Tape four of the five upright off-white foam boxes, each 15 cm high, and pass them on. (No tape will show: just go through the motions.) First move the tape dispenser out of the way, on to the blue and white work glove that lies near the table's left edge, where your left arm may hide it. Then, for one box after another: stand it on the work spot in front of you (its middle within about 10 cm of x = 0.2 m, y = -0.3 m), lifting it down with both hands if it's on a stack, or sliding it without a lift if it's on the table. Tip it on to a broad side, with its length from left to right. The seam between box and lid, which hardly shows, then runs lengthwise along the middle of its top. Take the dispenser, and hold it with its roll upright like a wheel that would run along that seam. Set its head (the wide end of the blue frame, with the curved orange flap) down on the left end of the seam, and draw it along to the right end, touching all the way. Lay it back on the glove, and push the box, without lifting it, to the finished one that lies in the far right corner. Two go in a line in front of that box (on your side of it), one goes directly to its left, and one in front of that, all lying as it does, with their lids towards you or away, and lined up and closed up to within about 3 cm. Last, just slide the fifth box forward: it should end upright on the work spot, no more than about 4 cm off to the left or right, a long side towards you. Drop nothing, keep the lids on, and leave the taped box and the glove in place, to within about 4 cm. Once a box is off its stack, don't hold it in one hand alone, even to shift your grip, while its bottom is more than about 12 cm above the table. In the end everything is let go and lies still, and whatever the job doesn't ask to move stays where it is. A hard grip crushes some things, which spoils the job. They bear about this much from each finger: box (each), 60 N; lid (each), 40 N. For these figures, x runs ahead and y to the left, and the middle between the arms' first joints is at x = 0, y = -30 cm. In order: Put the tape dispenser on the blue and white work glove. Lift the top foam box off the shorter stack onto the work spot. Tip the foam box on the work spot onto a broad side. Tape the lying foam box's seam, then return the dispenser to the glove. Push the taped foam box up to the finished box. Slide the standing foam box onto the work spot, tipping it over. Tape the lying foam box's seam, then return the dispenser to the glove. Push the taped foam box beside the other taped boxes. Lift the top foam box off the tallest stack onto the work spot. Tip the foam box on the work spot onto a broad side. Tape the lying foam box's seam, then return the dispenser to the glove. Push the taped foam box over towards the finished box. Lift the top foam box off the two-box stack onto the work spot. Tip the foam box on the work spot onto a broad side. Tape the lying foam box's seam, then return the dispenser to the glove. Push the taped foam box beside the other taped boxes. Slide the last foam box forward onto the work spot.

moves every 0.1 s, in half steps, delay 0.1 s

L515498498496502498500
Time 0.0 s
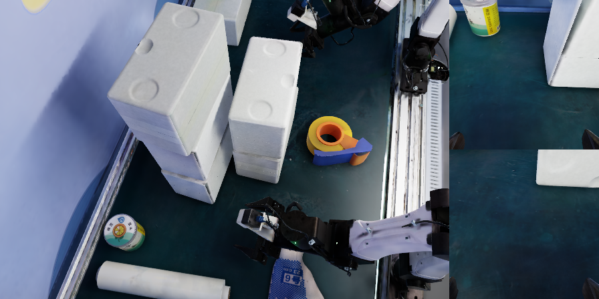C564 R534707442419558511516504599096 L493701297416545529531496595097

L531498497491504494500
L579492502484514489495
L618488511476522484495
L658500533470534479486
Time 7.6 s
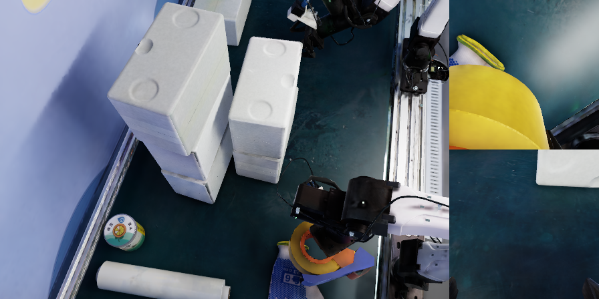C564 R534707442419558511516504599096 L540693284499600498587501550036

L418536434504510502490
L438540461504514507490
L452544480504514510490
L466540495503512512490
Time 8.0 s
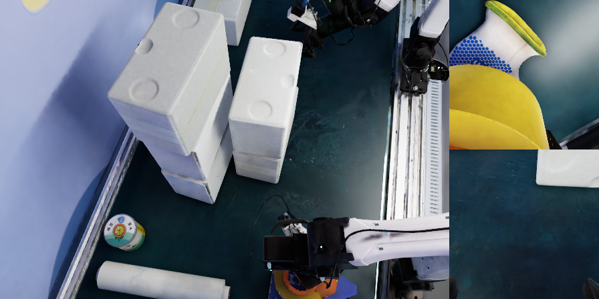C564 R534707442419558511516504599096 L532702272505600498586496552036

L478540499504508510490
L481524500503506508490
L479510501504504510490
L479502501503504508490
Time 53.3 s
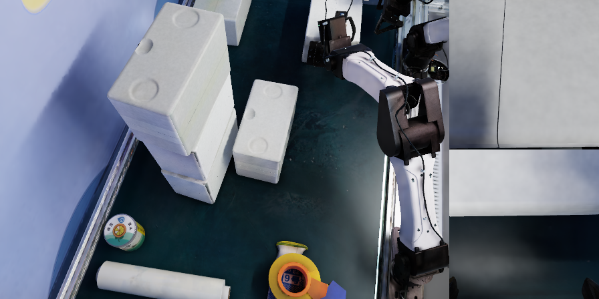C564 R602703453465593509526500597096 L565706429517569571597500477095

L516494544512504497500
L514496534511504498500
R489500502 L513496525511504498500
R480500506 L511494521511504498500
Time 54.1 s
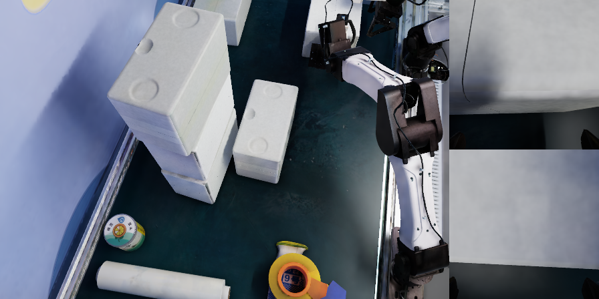C564 R594704451464593504521504598096 L567709425521570568597495475095

R379482567515514516500 L467398466525500506500
R361476576519514523500 L475420494523502507500
R340474580521512529500 L491456513518502505500
R330470586523512533500 L500486512511504502500
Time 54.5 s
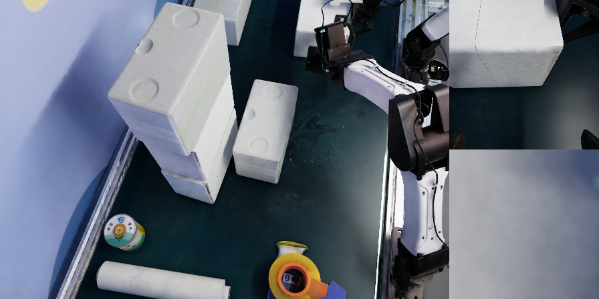C564 R580707454463593501521507597096 L562698416520566572597497476095

R324464588525512536500 L502490511508502502500
R322460589526512538500 L500484514509502504500
R336458582526510538500 L500482514509502504500
R351456575523510537500 L500484514508502502500
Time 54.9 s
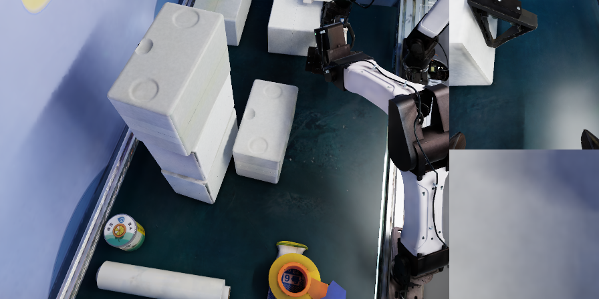C564 R559709461457590504523506597096 L562698416520566573597498476095

R380456564521508534500 L499488510506502501500
R400458556520508528500 L501490509
R426460547519506523500 L500492507
R440462540517504520500 L499494506
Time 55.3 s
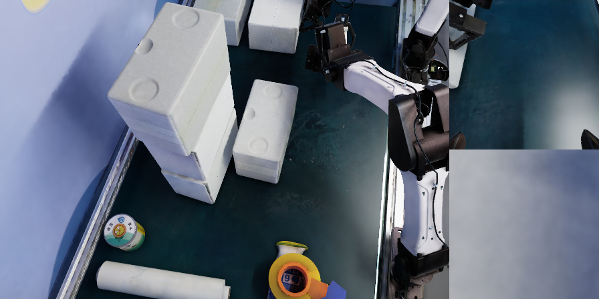C564 R546708466450586508525505597096 L562697417520564574597499475095

R451464535516504518500 L500496504
R458466534515502516500
R458466534515502516500
R458466534515502516500
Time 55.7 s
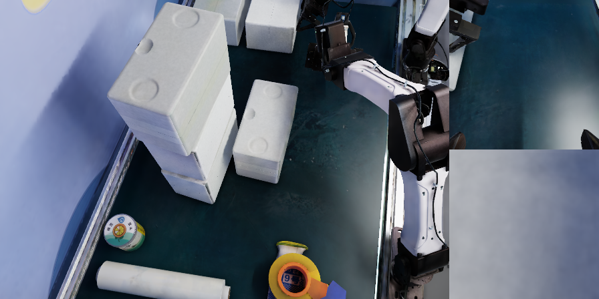C564 R545708466449585509525505597096 L562696418520564575597499475095

R460468530514502515500
R470472524513502513500 L500504500
R481482514510502508500 L500504500
R491492508505502504500 L499504498
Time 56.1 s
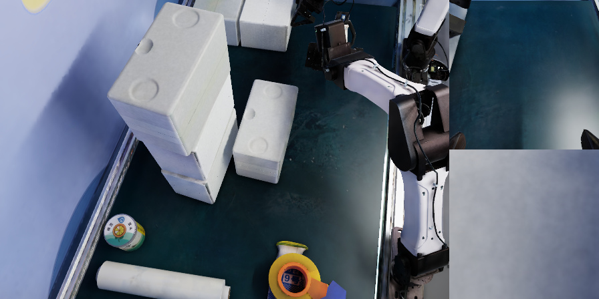C564 R540704470444582514526501597096 L562695418520563575597499475095

R498496504 L501508497
L501508497
L501508497
L501508497
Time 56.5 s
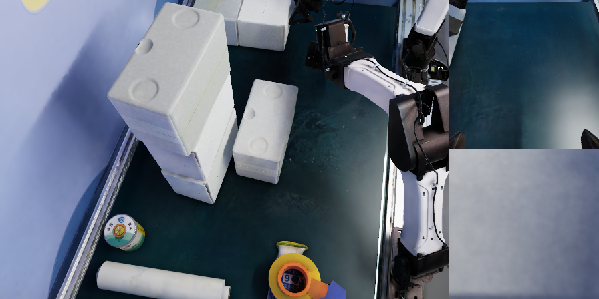C564 R539704470443581516526500597096 L562695418520563575597500475095

L501508497
L501508497
L501508497
L501508497
L501508497
L501506497
L501506497
L501506497
L501506497
L501506497
L501506497
L501506497
L501506497
L499504498
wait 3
R521492492 L500500500
R541484486
R550478464494494499500 L501468490500496504500
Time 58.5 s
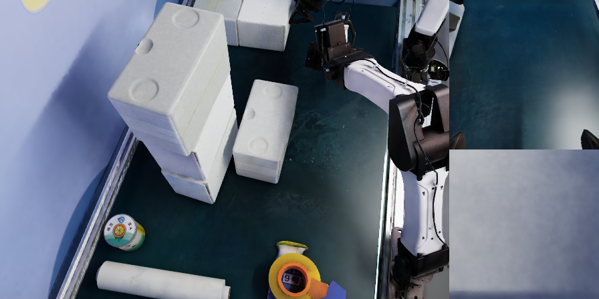C564 R539703471443581516526500596096 L562696418520564574597499475095

R557486440490488495500 L500438481499492510500
R548504404479478489500 L486394445499486510500
R541518377473470487500 L473344416501482513500
R528522361467462485500 L447320382505478508500
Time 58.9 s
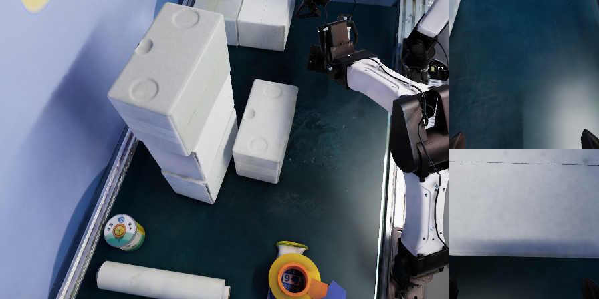C564 R543695466440578514524501597096 L563694413518568571597499476095

R521518357465460486500 L427326366508474505500
R518516363466460488500 L407374346503468498500
R514508368469460489500 L406418337497468492500
R509498371471462492500 L417446335497470488500
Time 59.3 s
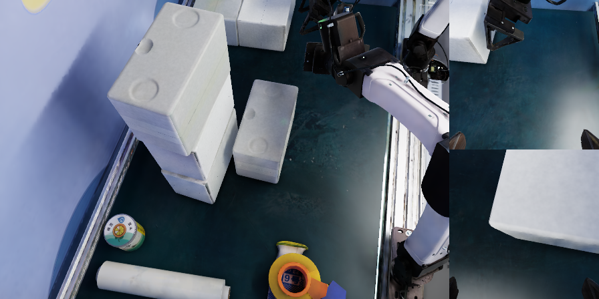C564 R543695448441581494507513599096 L551670393506565575599502490095

R506492375472462494500 L423448336499470487500
R505484376473462495500 L429450335503468486500
R508482377472462494500 L432450332504466488500
R510480373472462494500 L438464331504464488500
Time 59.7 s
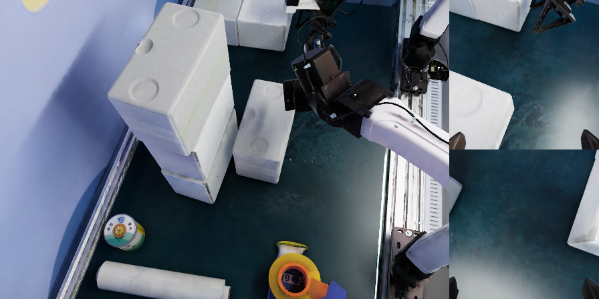C564 R540693431444579475489522597096 L535665367496568574599494511095

R512480369471462492500 L442476333504464488500
R515484366470460490500 L449498341502462485500
R515484363469458489500 L456514348502462480500
R513490371468458487500 L466540379503470475500
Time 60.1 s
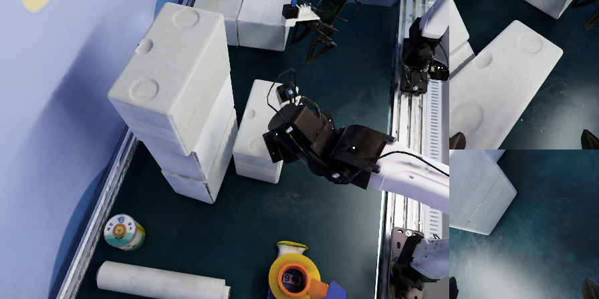C564 R538688412450575457470531590096 L522665339483569571592486536095

R512494377470460486500 L476558406507476470500
R510500399473466487500 L492570450510488468500
R508502415478472488500 L500578481512496466500
R505508437481478488500 L504568507513502473500
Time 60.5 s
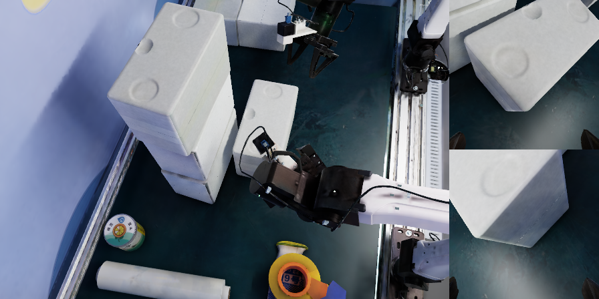C564 R536685395460570441455541579096 L517676324484572568581470550095

R504512450485482491500 L506552517514504481500
R504520455487486491500 L503530527514502491500
R504524457490490492500 L500520531513500494500
R503528456491492494500 L496514535511498498500
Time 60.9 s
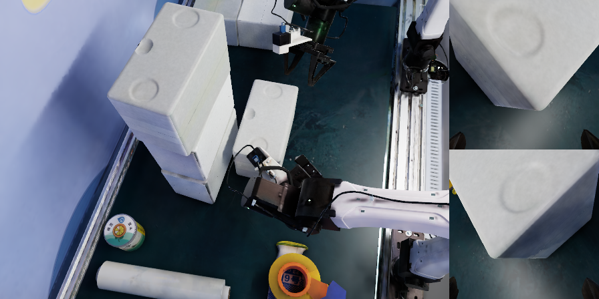C564 R534686389465568435451546574096 L518688325495571570577458548095

R501532457494494494500 L497512540507498500500
R502536458494494494500 L497510540507496503500
R505544459497496492500 L494510539507496503500
R507546467498498489500 L491510531504494502500
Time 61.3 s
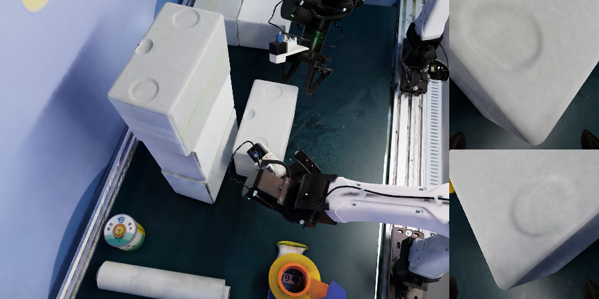C564 R531687383466566433449547572096 L520692331497569572577455546095

R511550472498498489500 L488510526502494503500
R513546483501498490500 L487504517500494504500
R517542489501498490500 L489500512500494504500
R519538493501498490500 L490496506500494504500
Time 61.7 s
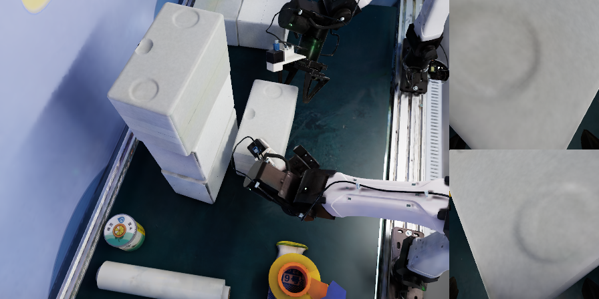C564 R530689379466565432449548571096 L520695335497568573576454546095

R521534496501498490500 L492496503499494503500
R524536497502498489500 L493496500
R526536496502496489500 L493496500
R527538497502496489500 L493496500
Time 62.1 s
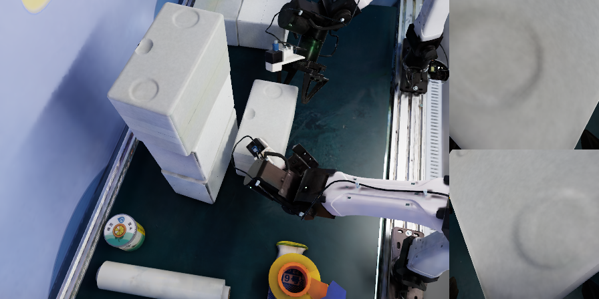C564 R529690379465564432449548571096 L519695335496568573575454547095

R522532498504496491500 L494496499
R513518499501498494500 L494496499
R507506500 L497496499
R504502500 L498494501
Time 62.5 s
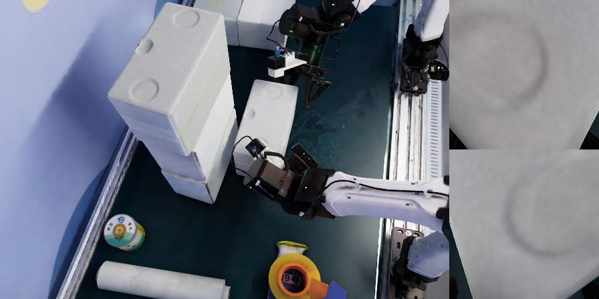C564 R532694378468566432450550571096 L518695335494569573575455548095

R504502500 L500494500
L500494500
L500494500
L500494500
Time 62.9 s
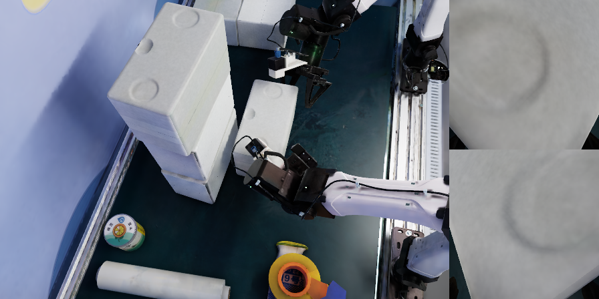C564 R532694378469566432450550571096 L518695335494569572575455549095

L500494500
L500496500
L500496500
L500496500
L500496500
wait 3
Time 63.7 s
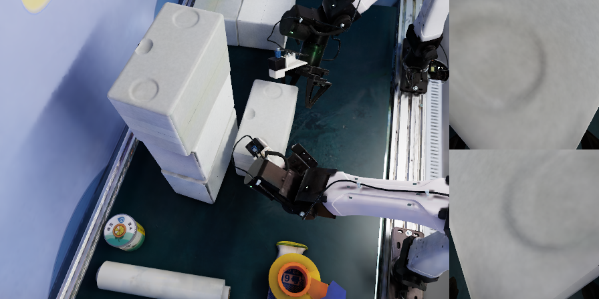C564 R532694378469566432450550571096 L518695335494569573575456549095

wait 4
R500496496502498499500 L502500503501502502500
R498496489 L504500510
R496496490 L504500510
R491494494 L503500508
R487486491499496506500 L506494510504506500500
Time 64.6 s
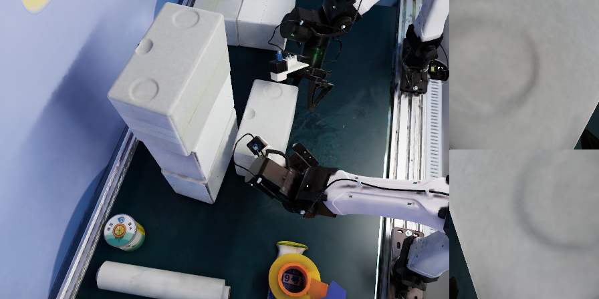C564 R534695377471567432450550570096 L519695336494568573576456548095

R487480487495494508500 L510490515507508500500
R487464468488486515500 L524478530515516498500
R488448451480480520500 L535468544524524497500
R498448452480480517500 L543468539523522495500
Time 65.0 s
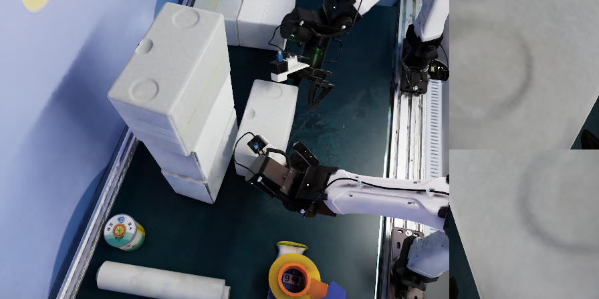C564 R534695376472567432449550570096 L519694337495568573576456547095

R508448452479480516500 L553466535522522493500
R538448452480478510500 L584466528521526492500
R571446451480476506500 L611464522520528487500
R613446450479474501500 L649460515519534481500
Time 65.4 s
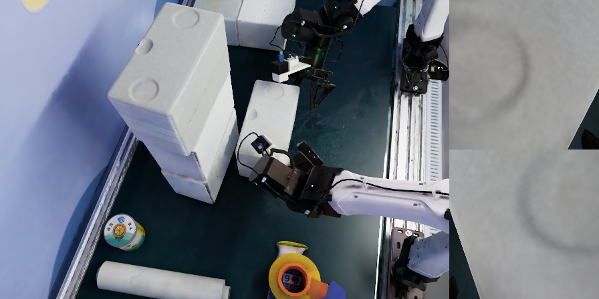C564 R536695376473567431449550570096 L523694336496568573577455546096

R637444447479472497500 L670458511517536478500
R649446448481468496500 L683456505517540475500
R653448451480466494500 L687458500517540475500
R653452453481464496500 L687460496518544472500
